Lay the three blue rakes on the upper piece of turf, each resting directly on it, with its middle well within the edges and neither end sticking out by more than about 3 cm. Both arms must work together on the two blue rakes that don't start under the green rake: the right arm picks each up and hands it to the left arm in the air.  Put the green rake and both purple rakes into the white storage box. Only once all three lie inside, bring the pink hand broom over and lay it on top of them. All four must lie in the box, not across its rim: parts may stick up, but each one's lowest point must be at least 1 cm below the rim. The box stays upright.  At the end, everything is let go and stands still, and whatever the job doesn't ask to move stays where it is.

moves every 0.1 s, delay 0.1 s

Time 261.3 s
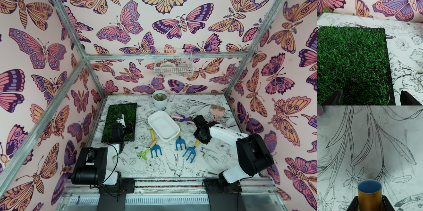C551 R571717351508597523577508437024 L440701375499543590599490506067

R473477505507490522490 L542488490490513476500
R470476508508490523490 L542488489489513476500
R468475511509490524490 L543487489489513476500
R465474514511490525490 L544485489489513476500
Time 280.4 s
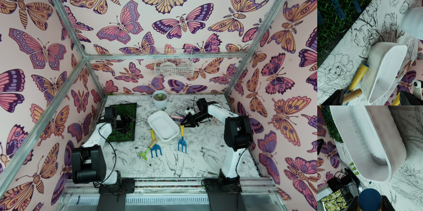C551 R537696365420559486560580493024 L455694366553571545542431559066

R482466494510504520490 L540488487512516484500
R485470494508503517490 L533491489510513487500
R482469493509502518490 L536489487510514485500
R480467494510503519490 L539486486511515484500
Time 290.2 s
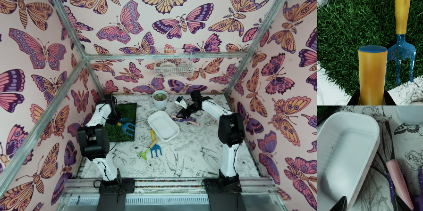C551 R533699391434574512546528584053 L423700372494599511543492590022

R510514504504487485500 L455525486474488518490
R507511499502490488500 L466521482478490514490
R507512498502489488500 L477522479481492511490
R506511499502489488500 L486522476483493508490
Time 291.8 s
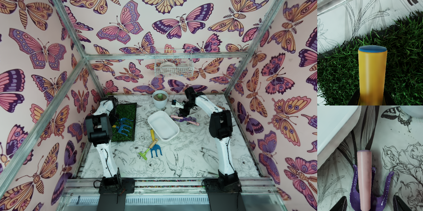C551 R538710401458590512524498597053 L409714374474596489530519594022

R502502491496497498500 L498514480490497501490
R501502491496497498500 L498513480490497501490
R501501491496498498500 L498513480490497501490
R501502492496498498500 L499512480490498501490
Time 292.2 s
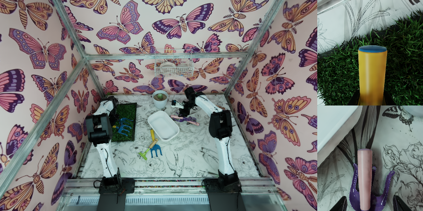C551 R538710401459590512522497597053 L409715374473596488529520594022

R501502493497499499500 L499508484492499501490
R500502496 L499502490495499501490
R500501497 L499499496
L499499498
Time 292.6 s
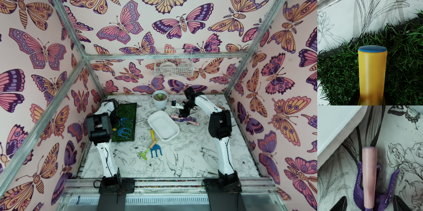C551 R538710399460591509521500598053 L409718370473594481528527592022

hold
hold
hold
hold
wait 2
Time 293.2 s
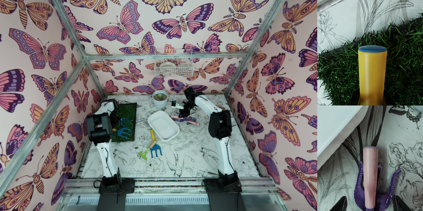C551 R538710399460591508521500598053 L409717369473594480527528592022

hold
R500498501
R500498502
R500498502
R499498501
R500498501
R500498501
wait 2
R500507501500500501500
R501514501501500502500
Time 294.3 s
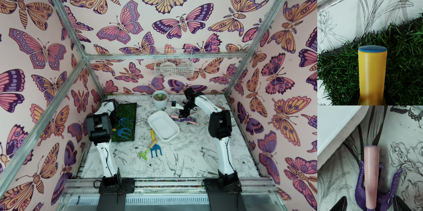C551 R538711399460591508521500598053 L409718369473594480527528592022

R501517501
R501515502
R500509506502500503500
R500508506502499503500
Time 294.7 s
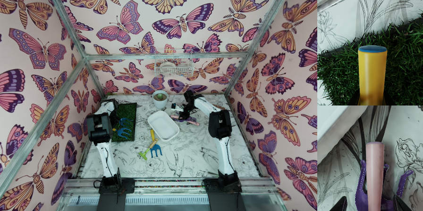C551 R538716398460591508521501598053 L409717369473594480527528592022

R500510503501499503500
R500512502
R501513501
R501513502
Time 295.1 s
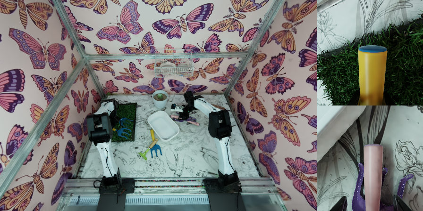C551 R538718398459591509520500598053 L409717369473594480527528592022

R501512501
R501511501
R501510500
R501509500
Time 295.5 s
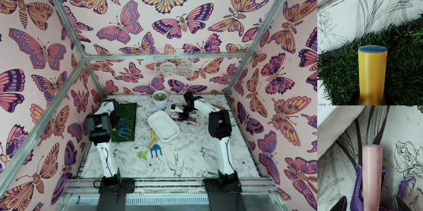C551 R537719399458590510520499598053 L409717369473594480527528592022

R502509499
R502509499
R502508499
R502506499
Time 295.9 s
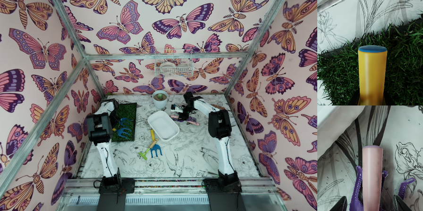C551 R537720399458590509520499598053 L409717369473594480527528592022

R502503500
hold
hold
hold
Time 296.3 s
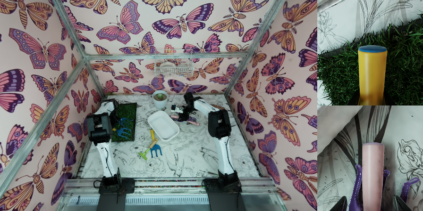C551 R538721399458590508519500598053 L409717369472594480527528592022

hold
R500500500500500500460 L501500500500500500522
R500500500500500500460 L501500500500500500522
R500500500500500500466 L501500500500500500519
R500500500500500500479
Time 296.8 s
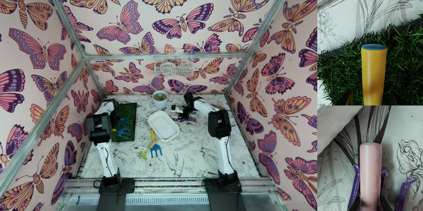C551 R538721399457590508519500598021 L409717369472594480527528592043

R500500500500500500480
R500500500500500500480
R500493500 L501493500
R500487500 L501487500
R500469500500504500490 L501469499
R499451500500507500490 L501454497
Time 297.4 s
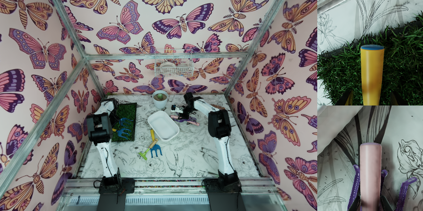C551 R538721398458590508519501598020 L408716370472594481527527592043

R493440500502511500490 L502454494
R488432498503514500490 L502460491
R486428495503516500490 L503467487
R486440496504512499490 L503474488
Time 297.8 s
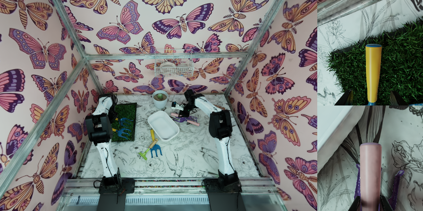C551 R537712398458590509528504596020 L408706372472594481527527592043

R479450493504512499490 L503480491
R473459488503514499490 L502485492
R467460485503516498490 L502486494
R461463483504517499490 L502487495
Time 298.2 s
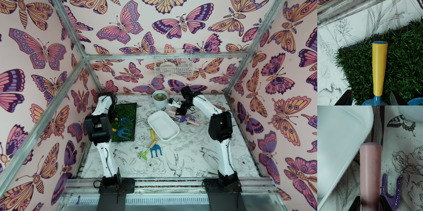C551 R530703395460591512537504593020 L408703371473594479527529592043

R460467483504518499490 L502487496
R461473486505520500490 L501488497
R475477494506516500490 L501492498
R475480495506517500490 L501497498
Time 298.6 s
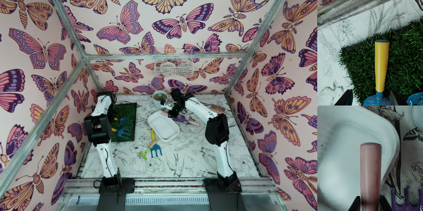C551 R516700387464592514547505588020 L408700370473594480527528592043

R472479496507518501490
R465480494507519501490
R471479495507514502490
R470484495507515502490
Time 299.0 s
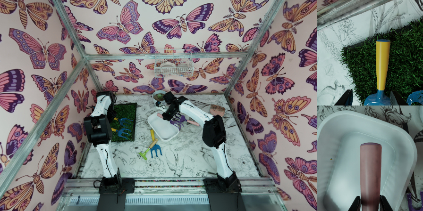C551 R507701383468593518558504582020 L408700369472594480527528592043

R469488498507517502490
R476488503507515502490
R476494503507513502490
R477499504507512501490
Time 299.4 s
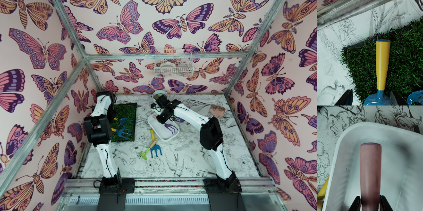C551 R499701378470593522565504576020 L408700369472594480527528592043

R483503507506512501490
R488505508506511501490
R492504510506510502490
R495505510507509502490
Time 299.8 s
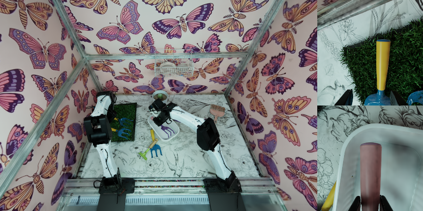C551 R495705377472593524571503571020 L408700369473594480527528592043

R496507509506507501490
R495507508506505501490
R493506509507504502490
R493508508506504501490
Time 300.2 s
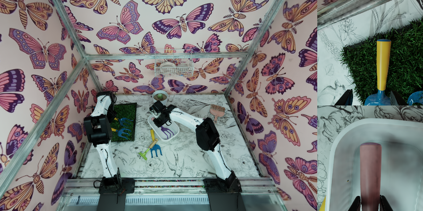C551 R496710378473593525574503568020 L409700369473594480527528592043

R494510507506503501490
R494509508506503501490
R494509507506503501490
R494510507506503501490
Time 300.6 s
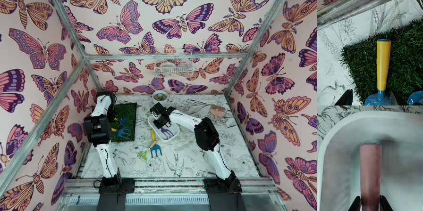C551 R496714378473593526574503567020 L409700369473594480527528592043

R494512507506503501490
R494513507505502500490
R494512507505502500490
R494512507505502500490
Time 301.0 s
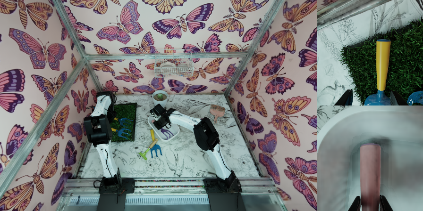C551 R496717378472592526574503567020 L408700369473594480527528592043

R494512507505502500490
R496511506505502500490
R497509504504502499490
R499508502503502498490
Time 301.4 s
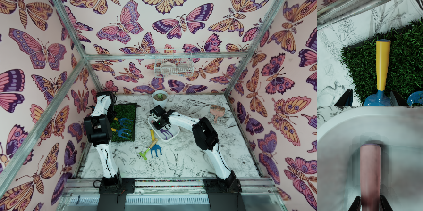C551 R494720379470591528574503567020 L408700369473594480527528592043

R501507500502502497490
R501507500502502497490
R501507500502502497490
R501507500502502497490
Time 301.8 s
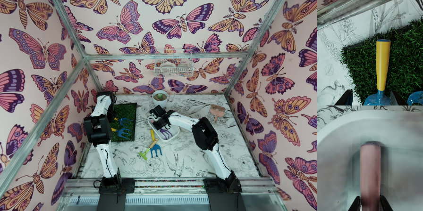C551 R494720380470591530575503567020 L408700369473594480527528592043

R502507499501502497490
R503506499
R503506498
R504506498
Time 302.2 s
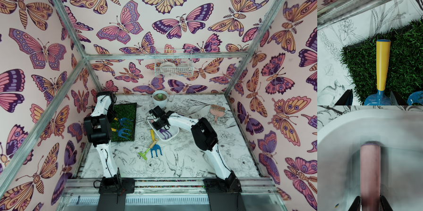C551 R493720380472590533575500566020 L408700369473594480527528592043

R504506497
R504505497498500499515
R504505497498500499515
R503504498498500499513
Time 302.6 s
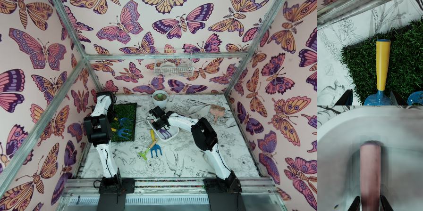C551 R494722380473591532576500565027 L408700369473594480527528592043

R498492503
R497490504
R497490504
R497484504
R497479504
R497463504
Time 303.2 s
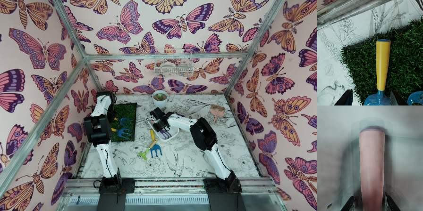C551 R495724379475592530576500565034 L408700369473594480527528592043

R496447505502499503500
R506435509503496503519
R517427513503492503519
R530435512503489503510
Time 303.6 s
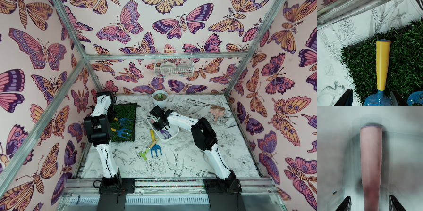C551 R497720377479594526575499566048 L408700369473594480527528592043

R538438516504488504500
R537444515505488505500
R536453511504486505500
R534461508503485505500
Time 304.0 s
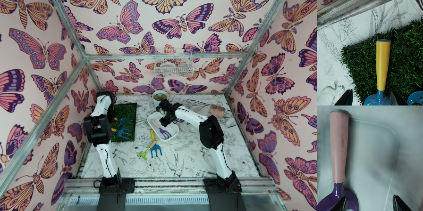C551 R511712382481596522571498570053 L408700369473594480527528592043

R532463507503485505500
R535463509504486504500
R537463511505486504500
R537463510505486504500
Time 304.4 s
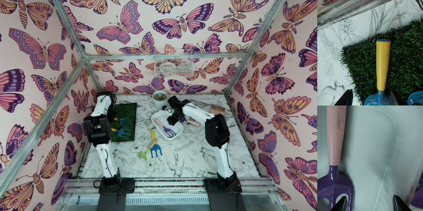C551 R524711383481597516564500577053 L408700369473594480527528592043

R538465510505485504500
R538466510505485504500
R536468510505485504500
R536472510505485504500
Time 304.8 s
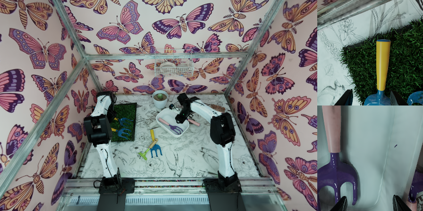C551 R538711386481598511557501582053 L408700369473594480527528592043

R535474510506485504500
R531476510506486504500
R521477508506488504500
R513483506506489504500
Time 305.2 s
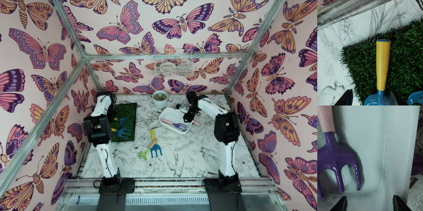C551 R552711388482598508549502587053 L408700369473594480527528592043

R507488506506490504500
R506492506505491504500
R507492509506493504500
R506492510506494504500
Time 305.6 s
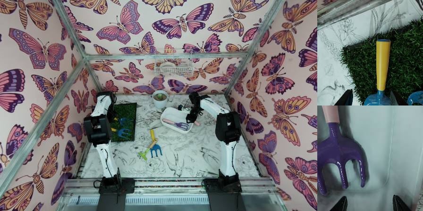C551 R555712387482598506543503590053 L408700369473594480527528592043

R505494510505495504500
R504494510505495503500
R504495510505496503500
R504495510505496503500
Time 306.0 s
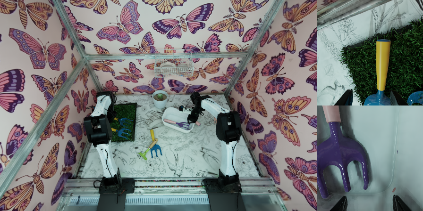C551 R557714388482598505540503592053 L408700369473594480527528592043

R504494510505496503500
R503492509505497503500
R502491509505498503500
R501489508505498503500
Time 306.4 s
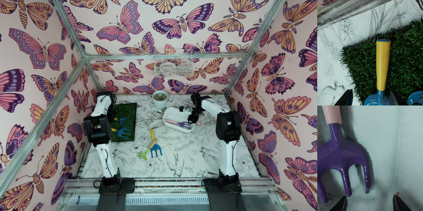C551 R558716388481598505538502592053 L408700369473594480527528592043

R501488508505498503500
R501488508505499503500
R501488508505499503500
R500489508504499503500
